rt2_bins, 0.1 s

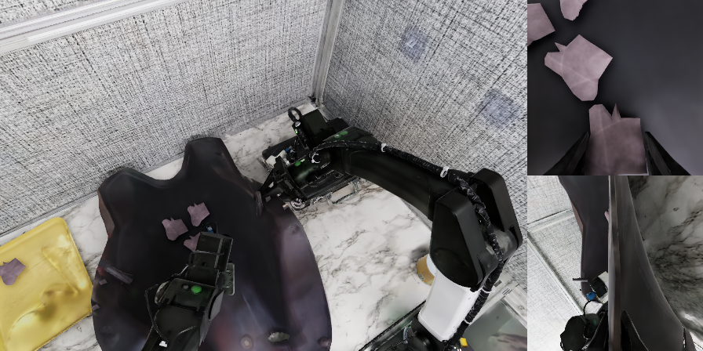R 414 -148 179, 16 87 -47, -47 -35 -81, 11. L 357 20 63, 41 -12 -90, -45 -89 -9, 50. Camera 152 -2 752, 46 -27 -85, -51 -86 -1

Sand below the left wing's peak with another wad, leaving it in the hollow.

0 128 128 128 128 128 128 252 129 128 131 128 125 128 83
